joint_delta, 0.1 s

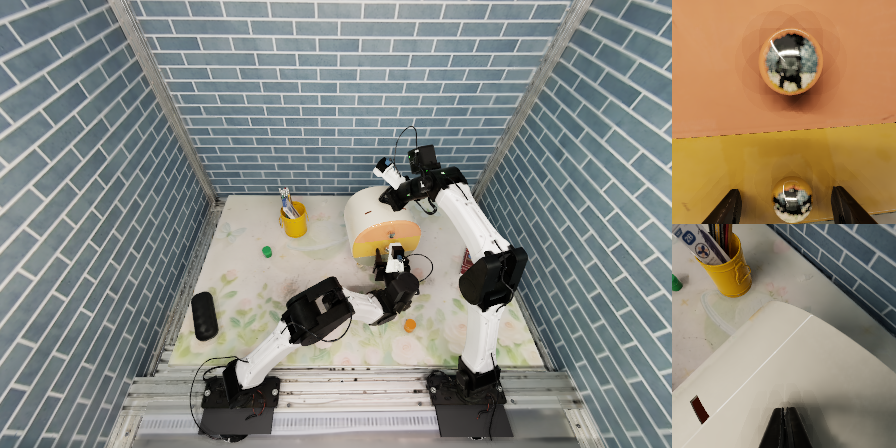R joints 16 118 125 -59 -23 -26, 488 -103 265, 44 53 -73, 76 -65 -1, 0. L joints -63 137 84 47 -68 -4, 375 -121 132, 100 6 -4, 6 -100 -2, 55. Camera -128 59 881, 64 -2 -77, -1 -100 1

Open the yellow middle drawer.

R500517491485514503500 L500500500500500498460
